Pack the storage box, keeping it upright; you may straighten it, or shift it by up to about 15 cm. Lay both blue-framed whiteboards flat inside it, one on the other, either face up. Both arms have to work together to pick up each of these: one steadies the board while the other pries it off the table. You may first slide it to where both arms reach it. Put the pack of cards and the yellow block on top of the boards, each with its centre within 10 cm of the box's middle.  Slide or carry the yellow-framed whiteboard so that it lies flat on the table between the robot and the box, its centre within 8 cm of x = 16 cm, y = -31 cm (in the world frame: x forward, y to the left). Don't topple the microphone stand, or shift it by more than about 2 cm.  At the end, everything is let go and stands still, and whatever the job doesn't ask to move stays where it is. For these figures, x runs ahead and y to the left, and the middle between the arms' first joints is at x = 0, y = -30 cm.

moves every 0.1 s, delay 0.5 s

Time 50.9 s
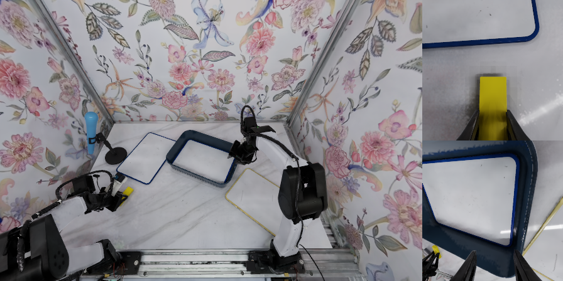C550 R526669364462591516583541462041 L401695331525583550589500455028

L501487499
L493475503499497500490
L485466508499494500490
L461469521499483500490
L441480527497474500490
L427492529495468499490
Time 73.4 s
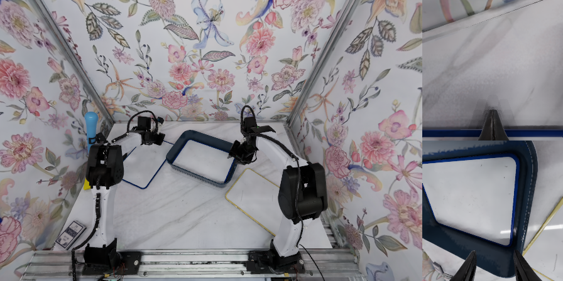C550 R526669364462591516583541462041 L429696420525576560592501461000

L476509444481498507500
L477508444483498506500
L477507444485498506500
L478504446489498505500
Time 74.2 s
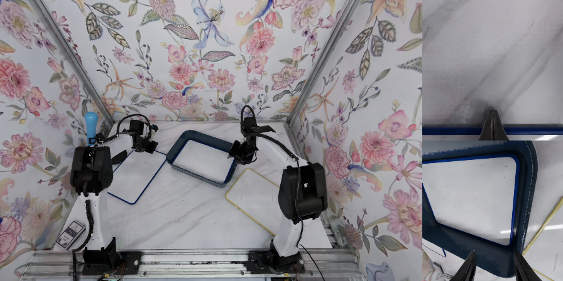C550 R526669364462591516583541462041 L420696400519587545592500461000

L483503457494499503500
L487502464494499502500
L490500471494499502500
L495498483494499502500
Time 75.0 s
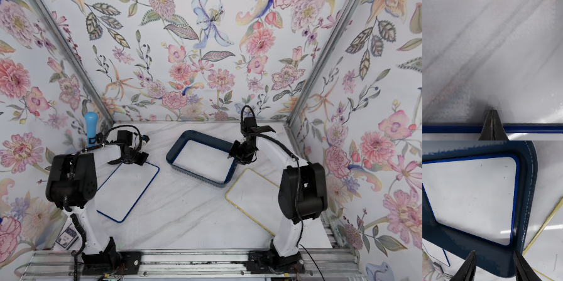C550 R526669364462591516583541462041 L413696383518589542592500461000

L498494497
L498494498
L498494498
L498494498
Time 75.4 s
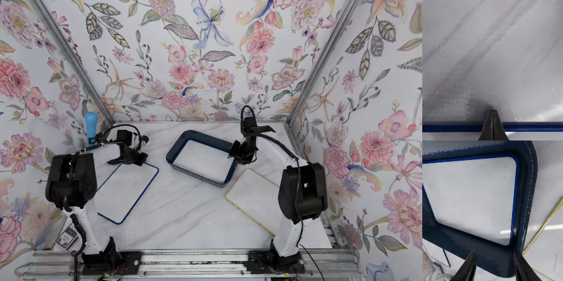C550 R526669364462591516583541462041 L413696382517591538592499461000

L498494498
L498494498
L499494499
L499494499
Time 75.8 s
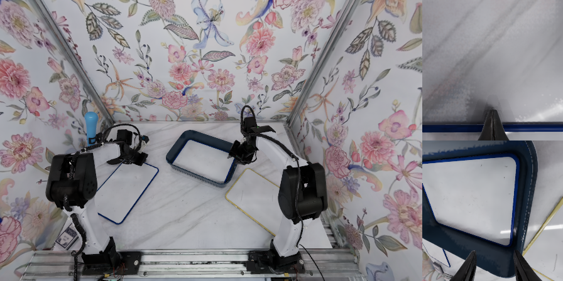C550 R526669364462591516583541462041 L412696381517591538592499461000

L499494499
L499494499
L500494500
L501495501
L501495503
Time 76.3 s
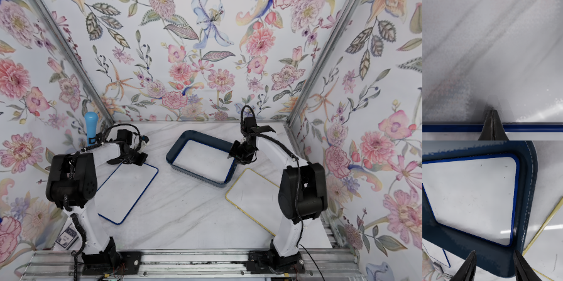C550 R526669364462591516583541462041 L412697381516591537592500462000

L501496503
L501496504
L501496504
L501497504
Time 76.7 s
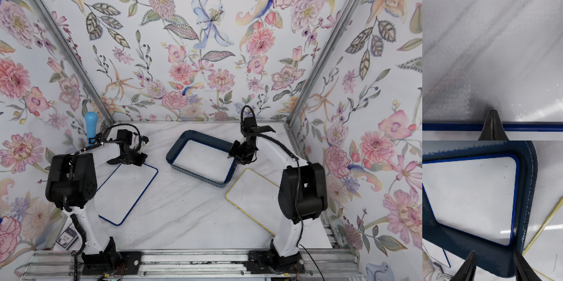C550 R526669364462591516583541462041 L411696380514592536593500462000

L501498503
L501498503
L501499503
L501499502
hold
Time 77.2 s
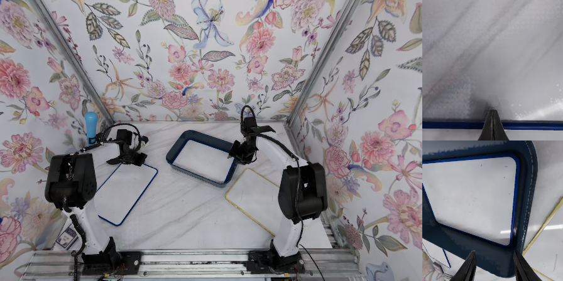C550 R526669364462591516583541462041 L411696380514592536593500463000

hold
hold
hold
hold
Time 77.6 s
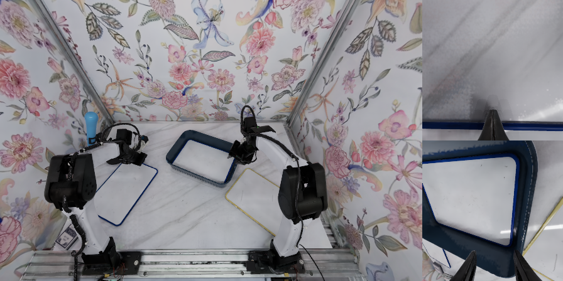C550 R526669364462591516583541462041 L411695381514592537593501463000

L500496499
L500491499
L500478499
L500467500
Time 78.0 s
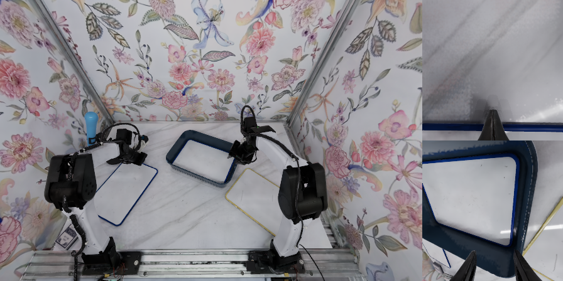C550 R526669364462591516583541462041 L412695381515591538593500462000

L488471483503500497500
L476480466506500494500
L454496451510500491500
L437505455514501490500
L428504476521503491500
L427499494527506494500
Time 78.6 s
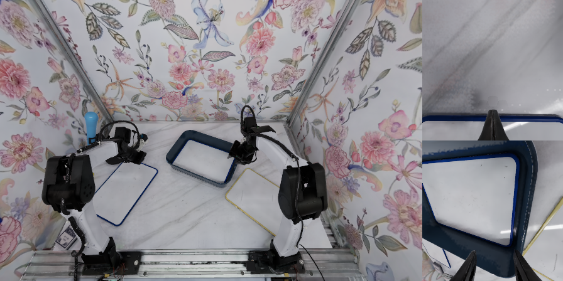C550 R526669364462591516583541462041 L412688380516591539593500462000

L439495514527509498500
L451498524524510500500
L476508521515510500500
L493510517510509500500
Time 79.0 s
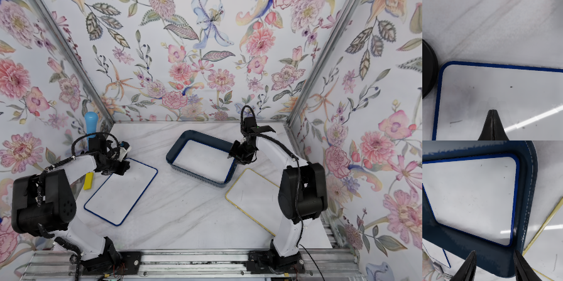C550 R526669364462591516583541462041 L392689362522585548595493470000

L501510511506507500500
L502513508504505500500
L503519504501503499500
L503522502
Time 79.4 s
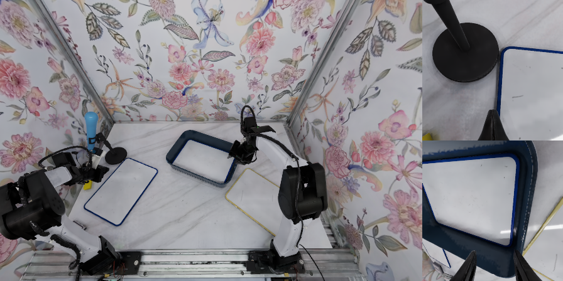C550 R526669364462591516583541462041 L372689364524572565595498468000

L505524500
L505524499
L505521499
L505518500
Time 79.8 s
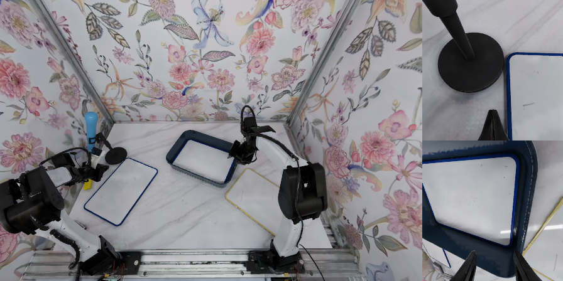C550 R526669364462591516583541462041 L372689367525568568593501464000

L505515500
L505514500499502498500
L505514499498502498500
L506514499498502498500
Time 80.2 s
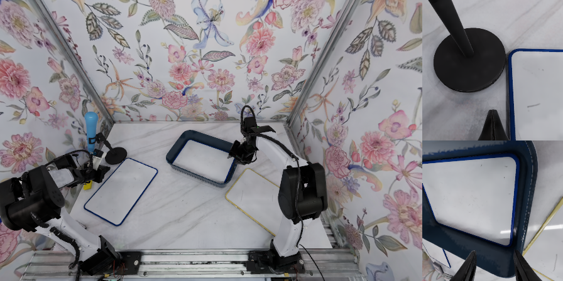C550 R526669364462591516583541462041 L372693366525568569593502464000

L506514499498502497500
L505512499498502498500
L504507499
L502503499
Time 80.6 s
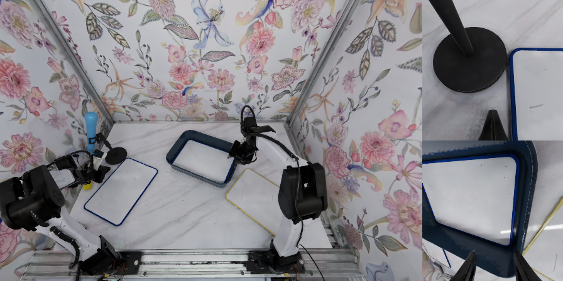C550 R526669364462591516583541462041 L372693367525568569593503464000

L502503499
L501503499
L501503498
L501503498
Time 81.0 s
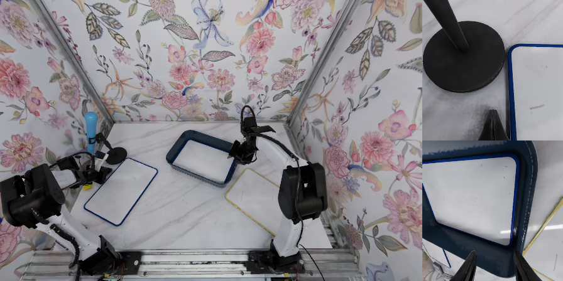C550 R526669364462591516583541462041 L373696367527568568593500463000

L501503498
L501503498
L501503498
L501503498
L501503498
L503502498
L504502497
L509502496497500500500
L513501494496501501500
L518501493495501501500
L521501490495502501500
L523501488495502500500
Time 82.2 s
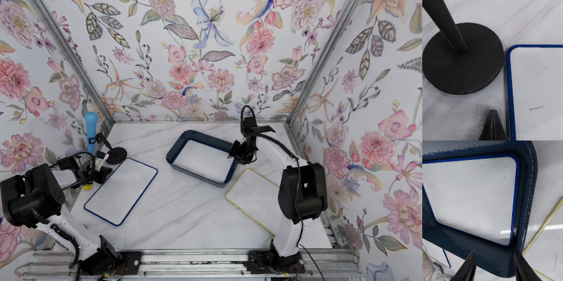C550 R526669364462591516583541462041 L373696367527567569592501462000

L525501487495502499500
L521500491495502499500
L518500496496501499500
L510499506496499499500
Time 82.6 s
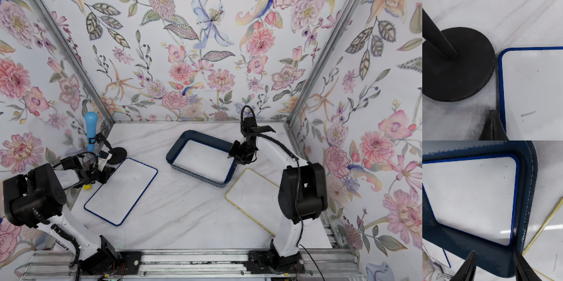C550 R526669364462591516583541462041 L378696367528568568591503459000

L505498514496497499500
L506498523496497499500
L508498530497497499500
L509498532498496500500
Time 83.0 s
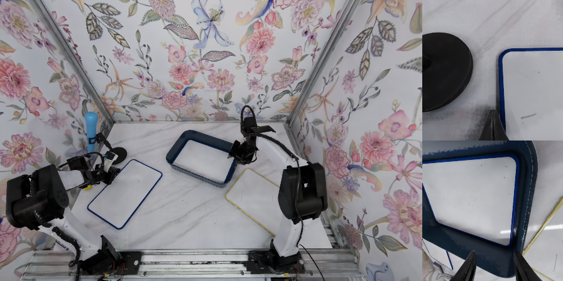C550 R526669364462591516583541462041 L384696367531568566589503454000

L510498532498496500500
L510500524498496500500
L510501516499497500500
L514501506499500500500
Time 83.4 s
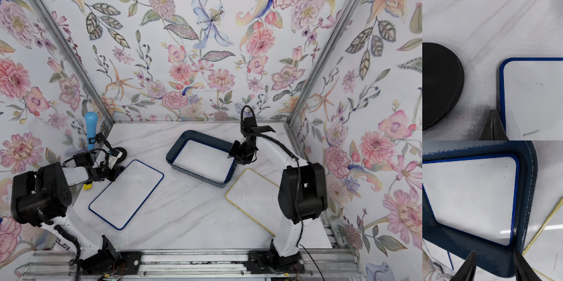C550 R526669364462591516583541462041 L389696372533570564588501453000

L518501501499503500500
L523501497499506500500
L526501494498508500500
L528502490498509500500
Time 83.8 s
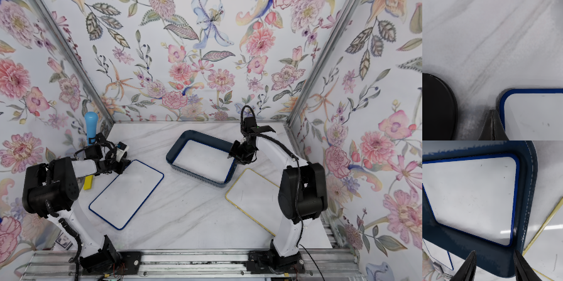C550 R526669364462591516583541462041 L394696380533570563588501453000

L529501488498510500500
L530501485497511500500
L532501482497511499500
L533501479496512499500
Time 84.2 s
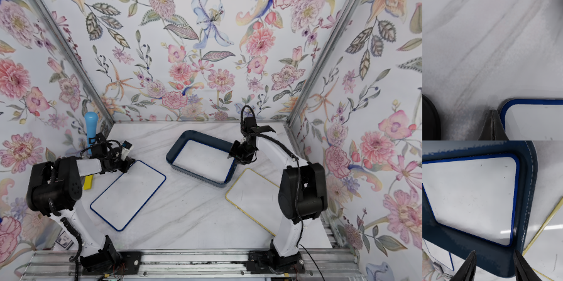C550 R526669364462591516583541462041 L400696381537569562585501448000

L532501478496512499500
L531501477495512499500
L531501476495511499500
L531501474495511499500
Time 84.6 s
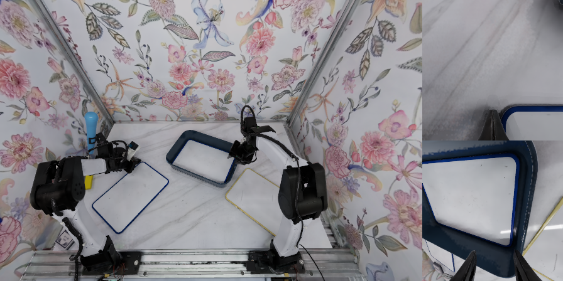C550 R526669364462591516583541462041 L409696380542569559579504439000

L530501473495512499500
L528501473495512499500
L527501473495511499500
L527501471495511499500
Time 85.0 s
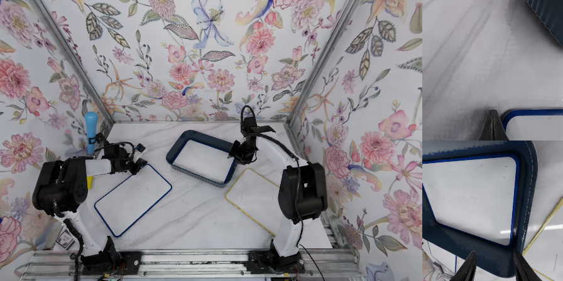C550 R526669364462591516583541462041 L418696377548569554572504430000

L527501470495512499500
L526501470495512499500
L524501470495511500500
L522501469495510500500
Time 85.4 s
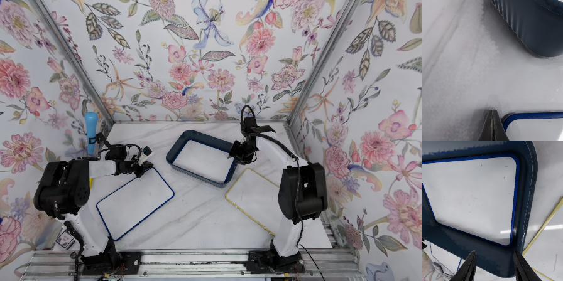C550 R526669364462591516583541462041 L426696373554569548563504423000

L521501469495510500500
L519501470495510500500
L517501471495510501500
L516501472495509501500
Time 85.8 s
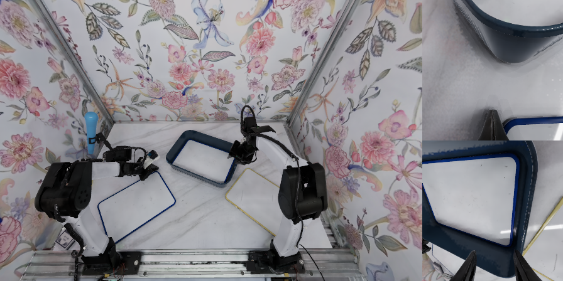C550 R526669364462591516583541462041 L435696367560569541553504415000

L513501473495508501500
L509501477495505501500
L505501480495503501500
L501501484496502501500
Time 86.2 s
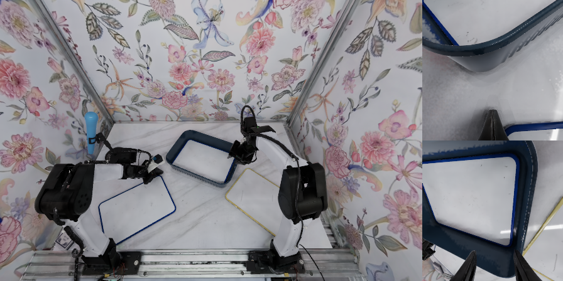C550 R526669364462591516583541462041 L442696361564569534544504410000

L499501488496501502500
L497501490496500502500
L497501490496499502500
L497501490496499502500
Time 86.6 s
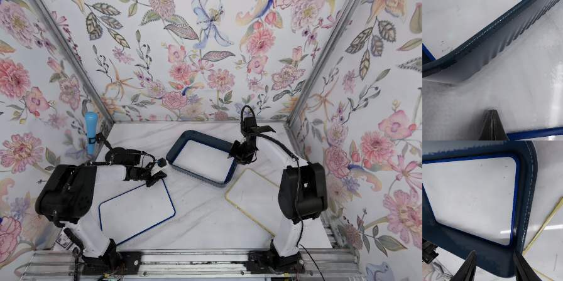C550 R526669364462591516583541462041 L446696357567569529537503407000

L497501490496499502500
L497501492496499502500
L497501495497499501500
L497501498
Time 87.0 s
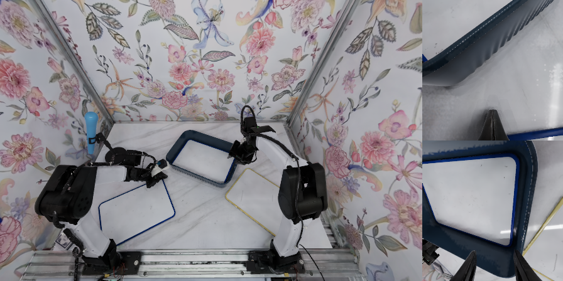C550 R526669364462591516583541462041 L447696356567569528536503407000

L498501499
L498501499
L498501500
L498501500
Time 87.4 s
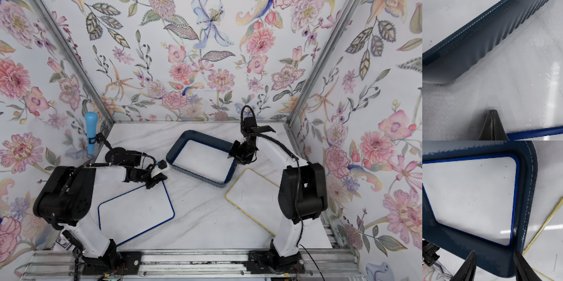C550 R526669364462591516583541462041 L447696354567570526536501407000

hold
R492495494500497499500 L499496500
R484491488500493499500 L499491500
R464487474500485498488 L499478500
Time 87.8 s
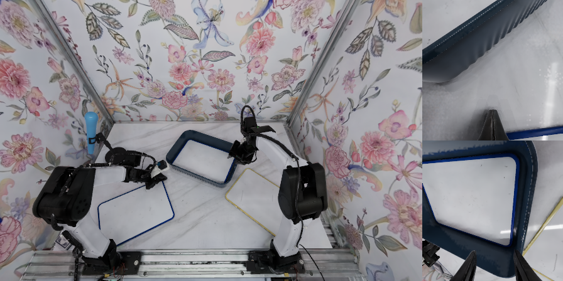C550 R526669364462591516583541462041 L447696354567570526536500407000

R444483461501477497488 L500466503
R433485452502472497484 L486465499499491502500
R432488449502471497490 L472467497497482503500
R437495451503472497485 L457473493495472504500
R439502454503473497490 L447483486490465505500
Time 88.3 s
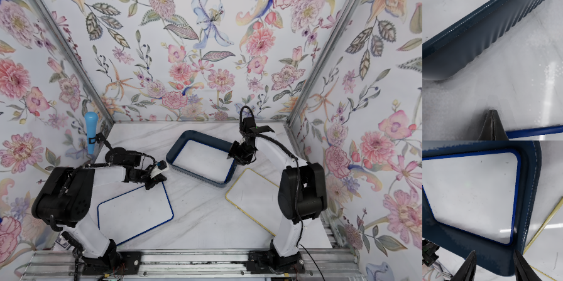C550 R523669362462592512585539465036 L446696351566572524536497407000

R440514456503473496491 L444489482487462505500
R440524458502474496500 L443490482487461505500
R442536461502475495494 L442490482487461505500
R442541463503475496500 L441490482487461505500
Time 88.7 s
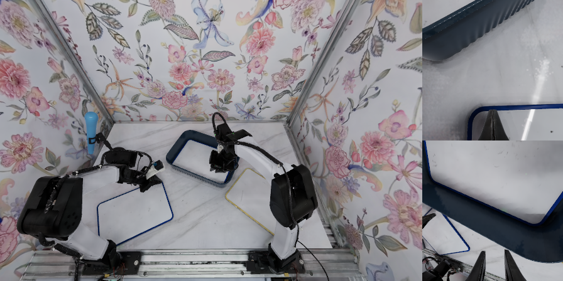C550 R499668345462593499592538494015 L438690345558578525549491413000

R450541471504479498500 L440491481487461505500
R457539479504482500500 L440493479486461505500
R473529492504489501500 L439492478487461504500
R484520501504494501500 L438491479487461505500
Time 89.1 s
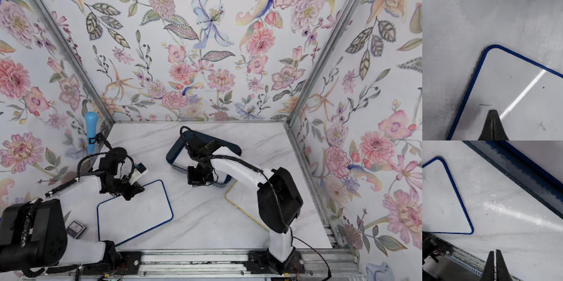C550 R479674328468594488592534521000 L419689334540587527580481443000

R491513506504498502500 L435489482488461506500
R494512505503499501500 L432488484488462507500
R497516503 L437492487489466506500
R500521501 L443496489490470505500
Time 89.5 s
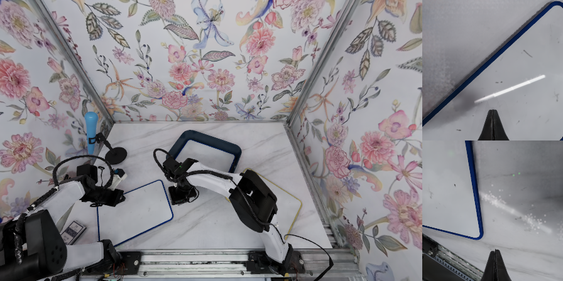C550 R465688316474595482586531540000 L401691321526595519596477485000

R502522500 L462500499496481505500
R502521500 L475503508501490505500
R502517500 L484505515505496506500
R502514500 L486508518507498505500
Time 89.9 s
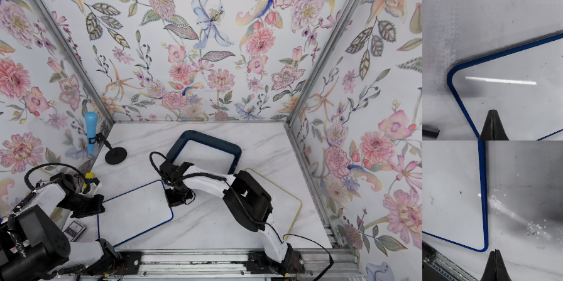C550 R462689318471594484584533542000 L383690310517598508594481529000

R503512500 L487511519507498505500
R503511500 L487511520508498505500
R504511499 L486510522508499506500
R504511499 L486509522509499506500
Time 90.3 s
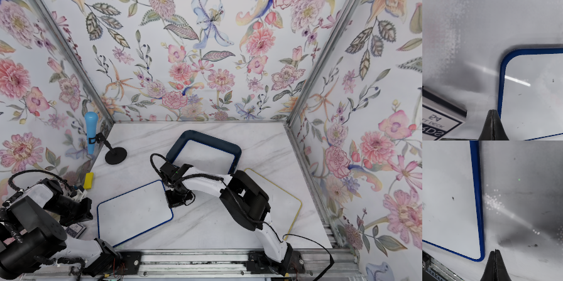C550 R462693318471594484585533542000 L377692305516599500588486545000

R504510499 L485506522509499506500
R504509499 L485504522509499506500
R503505499 L485502522509499506500
R501502499 L485502522509499506500
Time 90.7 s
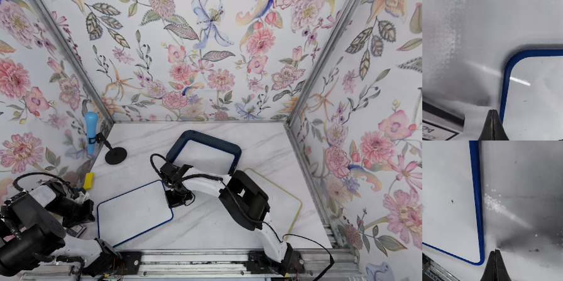C550 R462694319471594485584533542000 L378696304517599499588485546000

R501502499 L485502522509499506500
R501502499 L485502522509499506500
R501502499 L485502522509499506500
R501502499 L485502522509499506500
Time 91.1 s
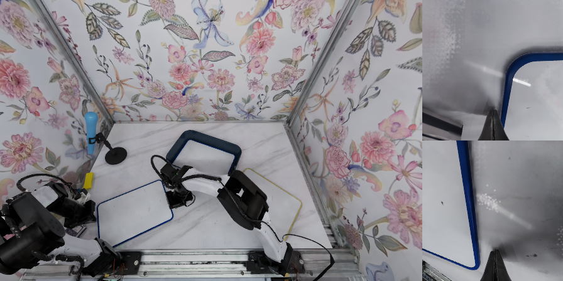C550 R463696318472595484585532542000 L378697304516599499588486546000

R501502499 L485502521509499506500
R501502499 L485502521509500506500
R501502499 L485502521509500506500
R501502499 L485502522509500506500
R501502499 L485502522509499506500
R501502499 L485502522509500506500
R501502499 L485502521509500506500
R500500500 L500500500500500500500
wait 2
L499500503
L498500504
L498500505
L498500505
R499499500500501500500 L495499510504500502500
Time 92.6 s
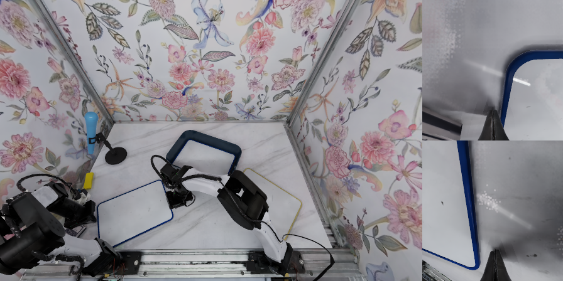C550 R463696318472595484585532542000 L378697304517598498587486546000

R498498500 L491498514506500503500
R496498498 L488498520508500505500
R495498496500502500500 L485498526510500506500
R494498495 L484498529511500506500
R493498493 L482498532512500507500
R490499494499503501500 L485498531511501506500
R488499495499504502500 L487499530511501505500
R488498496499508503500 L488499530510504505500
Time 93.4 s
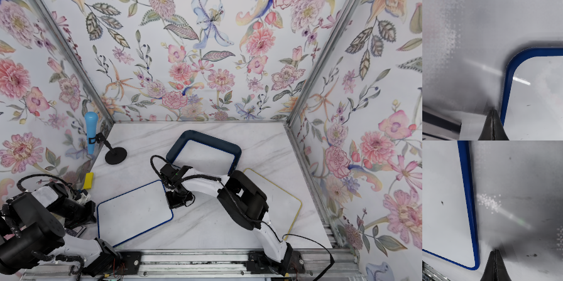C550 R462696318473595485585531543000 L378697303517598498587486546000

R488498498499512504500 L488499530510506504500
R491498491498516503500 L488498535509510504500
R495498484498518503500 L488498540509513504500
R497498477498519502500 L489498544510516504500
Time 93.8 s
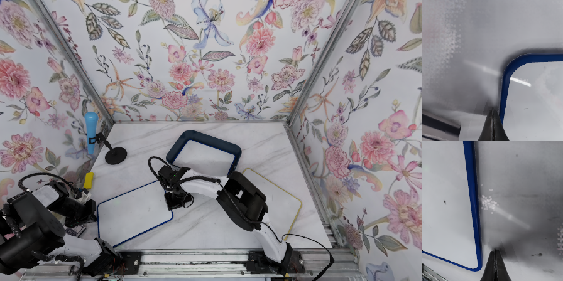C550 R461696317474596487586529542000 L378697305516599499588486545000

R497499472497519502500 L491498545510517503500
R495498469495519502500 L493498543509517502500
R496498468495519502500 L495498543509518502500
R496498468494520502500 L498498541508518501500
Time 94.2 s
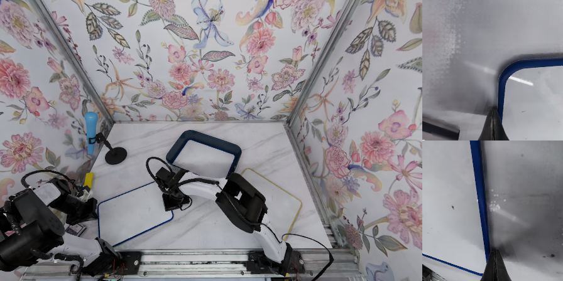C550 R459696317471595492590530532000 L378697309515599498591486539000

R496499468494520501500 L500498540508518501500
R495498468494519501500 L502498540508517500500
R496499468494517501500 L504498539507517500500
R497499469494514501500 L504498537507515500500
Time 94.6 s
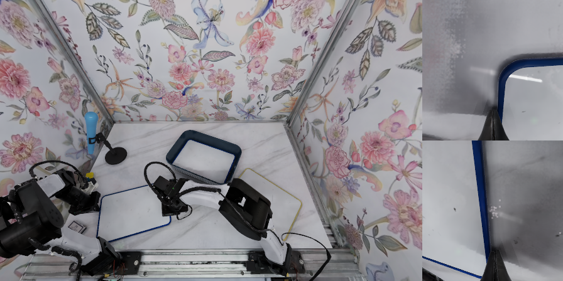C550 R458696310469595499594530518000 L377697317514599498596487523000

R496499470494511501500 L505498535507513500500
R497499475494507501500 L504498529507510499500
R498499480494505502500 L503498525506508499500
R499498486495503503500 L499498521506506499500
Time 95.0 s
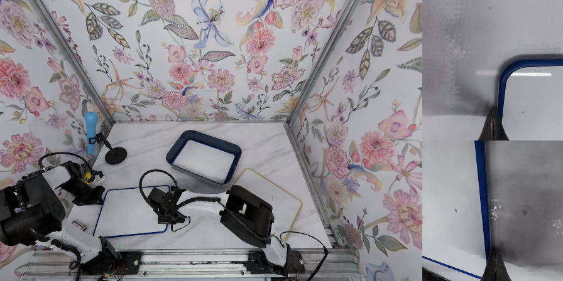C550 R456696303470595504595530502000 L378697324513599497599487506000

R499496490495501504500 L496497519506505499500
R498493492496498508500 L492497517506503499500
R497490494496497511500 L487496516507502500500
R497489502496496515500 L487495508507501500500
